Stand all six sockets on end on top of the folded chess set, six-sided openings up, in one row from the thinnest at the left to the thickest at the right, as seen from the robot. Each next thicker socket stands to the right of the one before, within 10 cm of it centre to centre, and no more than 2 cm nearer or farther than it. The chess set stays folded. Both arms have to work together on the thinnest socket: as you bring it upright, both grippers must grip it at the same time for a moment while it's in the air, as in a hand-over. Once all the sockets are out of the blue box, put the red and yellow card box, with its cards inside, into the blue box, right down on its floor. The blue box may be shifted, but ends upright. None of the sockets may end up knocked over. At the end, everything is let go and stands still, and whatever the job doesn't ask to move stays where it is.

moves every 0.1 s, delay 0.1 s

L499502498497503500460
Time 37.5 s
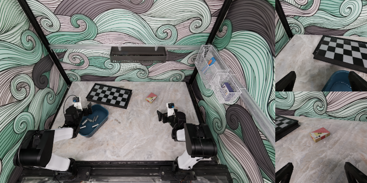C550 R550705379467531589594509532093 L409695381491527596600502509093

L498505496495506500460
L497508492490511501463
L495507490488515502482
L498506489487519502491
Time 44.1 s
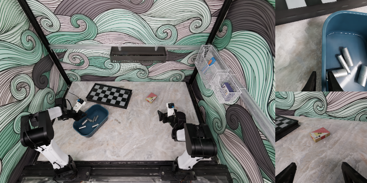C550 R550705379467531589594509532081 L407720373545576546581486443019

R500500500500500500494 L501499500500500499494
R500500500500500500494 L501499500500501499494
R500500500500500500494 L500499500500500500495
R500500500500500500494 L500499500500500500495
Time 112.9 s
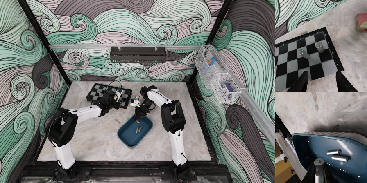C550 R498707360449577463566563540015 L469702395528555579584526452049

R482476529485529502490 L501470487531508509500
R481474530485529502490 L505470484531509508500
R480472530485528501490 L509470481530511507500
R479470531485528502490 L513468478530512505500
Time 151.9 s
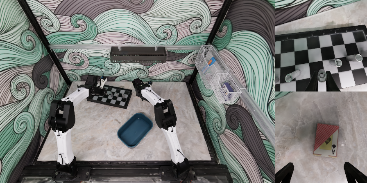C550 R523714415531583547584498446091 L439705418527575561593498462014

R515500510504508498500 L491500508506498503490
R513498512505508498500 L492501507505498503490
R513497513505507498500 L492503506505499503490
R513497513506507498500 L492507505504499503490
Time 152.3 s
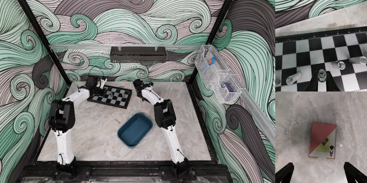C550 R525717416533583545583497444091 L439706419526573563593499462014

R513496511505507498500 L493507504503499503490
R511494511506506498500 L493504504503499503490
R509493510506506498500 L493503505503499503490
R509492509506506498500 L493504504502498503490
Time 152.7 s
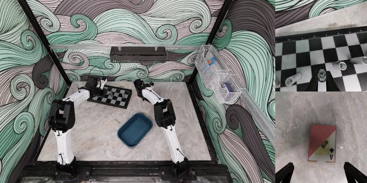C550 R526718417534583544582497444091 L439706419526573563593499462014

R509492509506506498500 L493504504502498503490
R509492509506506498500 L493504503502499503490
R507493508505505499500 L494504503501499502490
R505495506504503499500 L495503502
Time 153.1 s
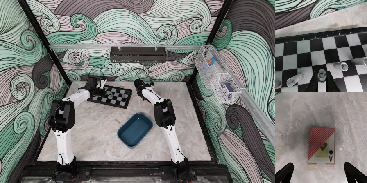C550 R527717418536581545580497441091 L438707420525572564593501463014

R503497504 L497502502
R501499502 L499502501
L501503500
L501503500
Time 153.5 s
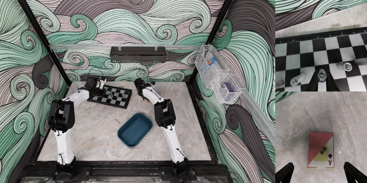C550 R528716419537580547579499439091 L437707420524572565593502463014

L501503500
L501503499
R499501498 L501502499
R499501498
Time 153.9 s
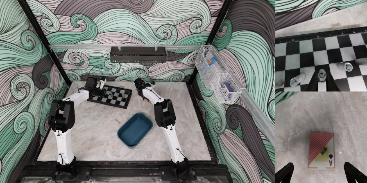C550 R528716420537580547579499439091 L437707420524572565593502463014

R500501498
R500501498
R500501498
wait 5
R503505501 L500502500
R505510502499501501500 L499504499
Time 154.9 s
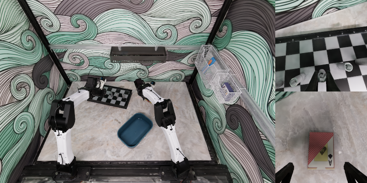C550 R528717419538580547579498439091 L437707420524572565593502463014

R508516505 L500507499
R508519509 L500509499
R508524509 L500508500
R503522506 L500506501
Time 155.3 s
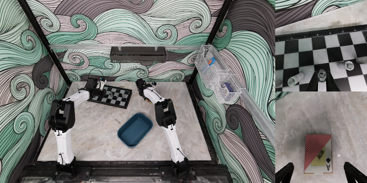C550 R532720421538580546578499437091 L437709419524573564593502463014

R501520506 L500505501
R500516507 L500504502
R500515507 L500504501
R499516506 L500504501
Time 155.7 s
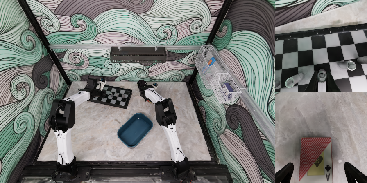C550 R533723422538580546578499437091 L437710419524572565593502463014

R500516506 L500504501
R501515507 L500504501
R501515506 L500504501
R500512506 L499504500
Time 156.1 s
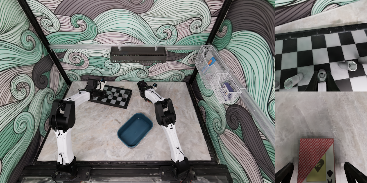C550 R534726423538580545578498437091 L437711419524572565593502463014

R498508505 L499503501
R497506504 L500502501
R497505504
R497505503
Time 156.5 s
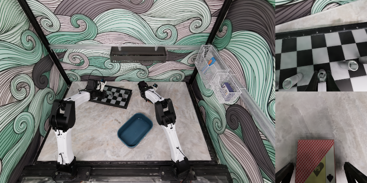C550 R534727423538580546578498437091 L437712419524573565593502463014

R497505503
R497504503
R498503502
R498499503
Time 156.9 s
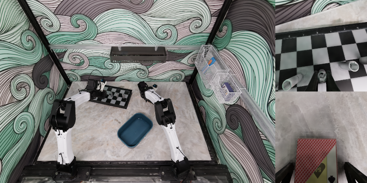C550 R534729423538581545579498438091 L437712420524572565593502463014

R499497502
R499497502
R500498501
hold
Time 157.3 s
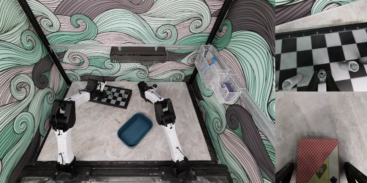C550 R533729424537581546579499439091 L437712420524572565593502463014

hold
hold
R500499500500501500495 L500500500500500500536
R500499500500501500495 L500500500500500500536
R501500499499501500495 L500500500500500500526
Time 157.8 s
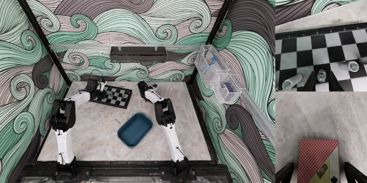C550 R533728424537581546579499439088 L437712420524572565593502463048

R501502498499501500492
R501503497499501500495
R501502498499501500492
R501502498499501500492
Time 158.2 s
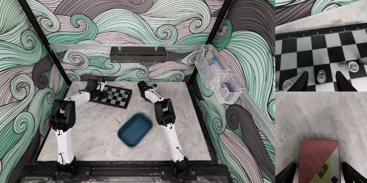C550 R533728424537581546579499439082 L437712420524572565593502463049

R501501499500500500492
R500500500500500500492
R500499501501500501492
R500499501501500501492
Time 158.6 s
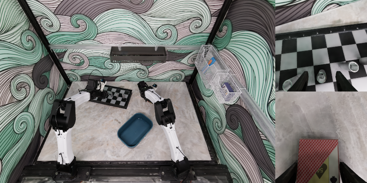C550 R533729424537581545579498438071 L437712420524572565593502463049

R500499501501500501492
R500499500501500500492
R499500500500500500492
R500500499500500500492
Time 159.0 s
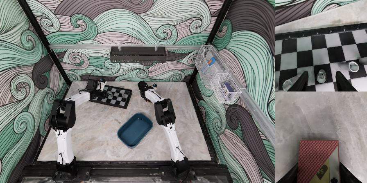C550 R533729424537581546579499438063 L437712420524572565593502463049

R500499499500500500495
R500500499500500500495
R499492498500500500506 L499499498
R499484497 L499497498
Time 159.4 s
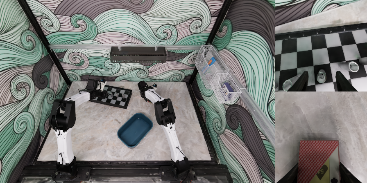C550 R533729424537581546579499438063 L437712420524572565593502463049

R496474488 L498494496
R493464479 L498492495
R489459469 L497489493
R482454466 L496486492
R479453466504499501500 L496483491
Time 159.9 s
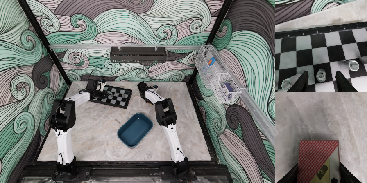C550 R532725415538583542578495438063 L437713419524573564593502463049

R480455467505500501500 L496477491
R483459467505500500500 L496472492503500500500
R485463465505501499500 L496469492504500500500
R486466464505501499500 L496470492504500500500
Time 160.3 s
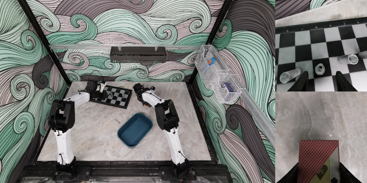C550 R526717403535583542580497440063 L437712416524574563593501464049

R486466464505502499500 L496473491504500500500
R487467464505502499500 L496475491503500500500
R488467464505502498500 L496476490
R488470462505502498500 L496475490503500500500
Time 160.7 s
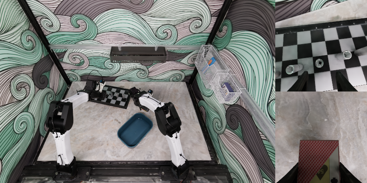C550 R520713391535583543580497440063 L436709414523574563593501464049

R488472461505502498500 L496475490503500500500
R489474460505502498500 L496475490503500500500
R490475461504502498500 L496476490503500500500
R490477461504502498500 L496477489503500500500
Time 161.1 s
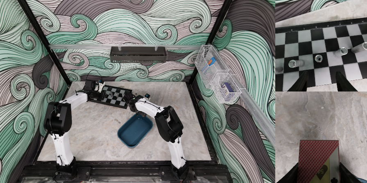C550 R514710378534583544580498441063 L436707412523574563593502464049

R491479461504502498500 L497477488503500500500
R497481473504502498500 L497478491503500500500
R498483475504502498500 L497478492503500500500
R499484478505502498500 L497479493503500500500
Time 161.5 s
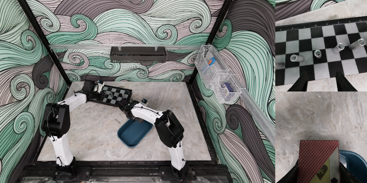C550 R510708367534583544580499441063 L435705410523574563593502464049

R499485477504502497500 L497481492
R499484482504501497500 L497481493503500500500
R500485486504501498500 L497481494503500500500
R503487489504501498500 L498481494503500500500
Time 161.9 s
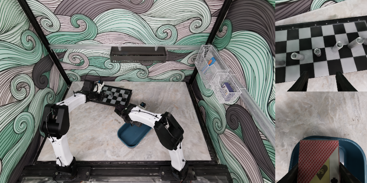C550 R507709361534583544580499440063 L435705408523574563593501464049

R504488489504501497500 L498480495503500500500
R502488490504500497500 L497481495503500500500
R502487491504500497500 L498481495503500500500
R503488492504500497500 L498481494503500500500
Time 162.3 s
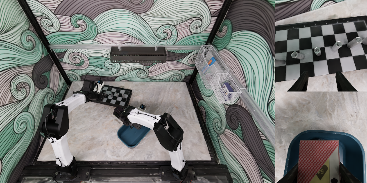C550 R507710358535583544579499439063 L435704408523574563593502464049

R503488492504500497500 L498481494503500500500
R504488493504499497500 L498482495503500500500
R504486495504499497500 L498482496503500500500
R505485498504499497500 L498483496503500500500
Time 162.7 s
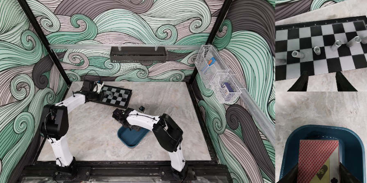C550 R506711355535583543579498439063 L435704407523574563593502464049

R504483500504499498500 L498483496503500500500
R504483501504499498500 L498483496503500500500
R504483501504499498500 L498484498503500500500
R504483501504499498500 L499490499
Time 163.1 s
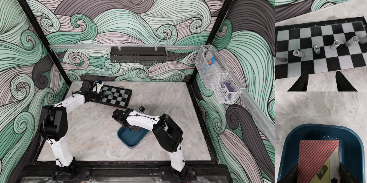C550 R506711355535583544579498439063 L435700406524572565593502464049

R504485500504499498500 L499498499
R503490500503499498500 L499503499
R502496500 L500504499
L500503500
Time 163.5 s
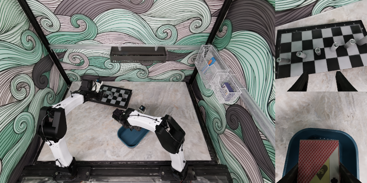C550 R507707356536580547580500440063 L435699406523572565593503464049

L500502500
hold
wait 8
R499508500
R498515500
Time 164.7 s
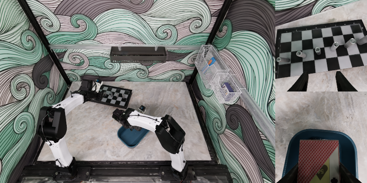C550 R508707356536580547580500440063 L435699406523572565593503464049

R497526500
R495535501
R495539501
R495538502
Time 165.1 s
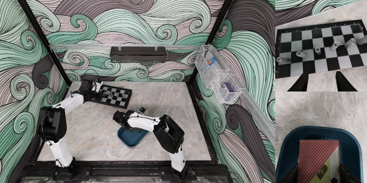C550 R508715355537580547580498440063 L435699406523572565593503464049

R495531503
R494520503
R495517503
R496517502
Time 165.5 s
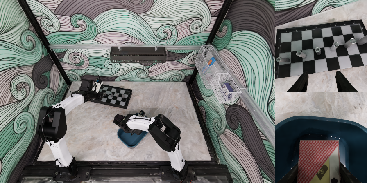C550 R507721355536580548580499440063 L435699406523572565593503464049

R497518501
R499519500
R499517500
R499517500
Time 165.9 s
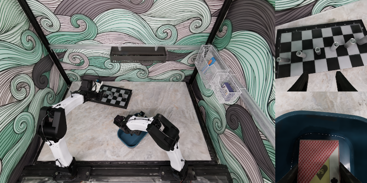C550 R507724355536580548580500440063 L435699406523572565593503464049

R499517500
R499515500
R499512499
R499509499
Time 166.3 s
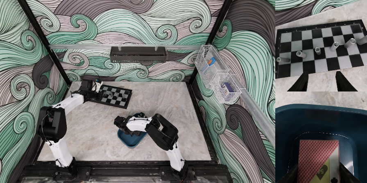C550 R507727356536580548580500440063 L435699406523572565593503464049

R499508499
R500508499
R500508499
R500507499
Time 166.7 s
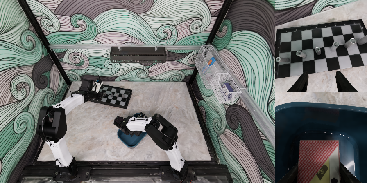C550 R507728355536580548580500440063 L435699406523572565593502464049

R500504499
hold
hold
R500501500499501500516
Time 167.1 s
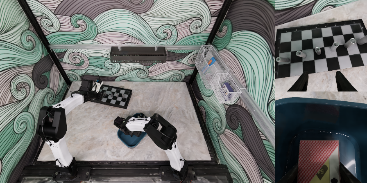C550 R507728355536580548580500440063 L435699406523572565593502464049

R500501500499501500516
R500500500499500500511
R499498500
R499490500
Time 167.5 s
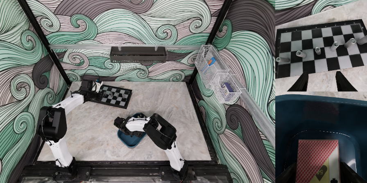C550 R507729355537580547580499439077 L435699406523572565593502464049

R499483500
R499469501
R498457501
R498447501
R499443500
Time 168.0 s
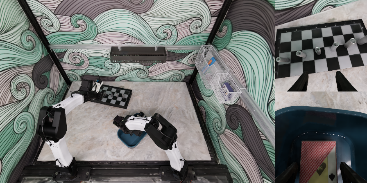C550 R506721356537580547580498439077 L435699406523572565593502464049

R501444499
R504447497
R506462496
R506475495
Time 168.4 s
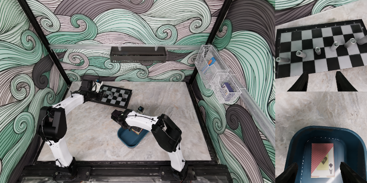C550 R505708357536580548580500439077 L435699406523572565593502464049

R506485496
R504488497
R501488499
R500488500
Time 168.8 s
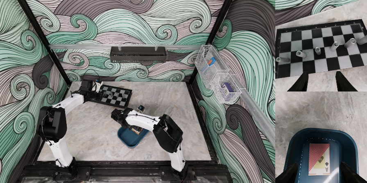C550 R507707355538580546580497440077 L435699406523572565593502464049

R500489501
R499491501
R500496500
hold
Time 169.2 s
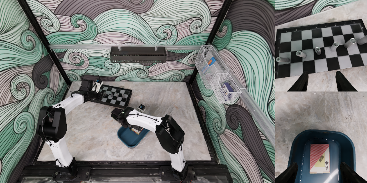C550 R506703356536580548580500439077 L435699406523572565593502464049

R500502500
R500502500
hold
hold
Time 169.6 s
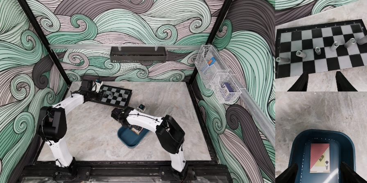C550 R506704355536580547580499440077 L435699406523572565593502464049

hold
hold
hold
hold
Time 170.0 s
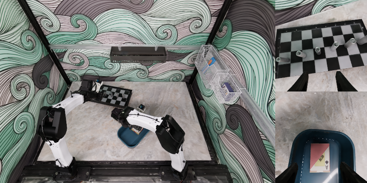C550 R506704355536581547580499440077 L435699406523572565593502464049

hold
hold
hold
hold
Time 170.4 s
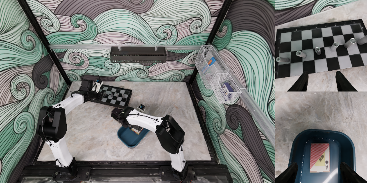C550 R506704355536581547580499440077 L435699406523572565593502464049

hold
hold
hold
hold
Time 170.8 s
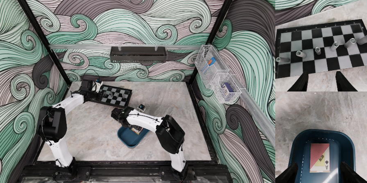C550 R506704355536581547580499440077 L435699406523572565593502464049

done
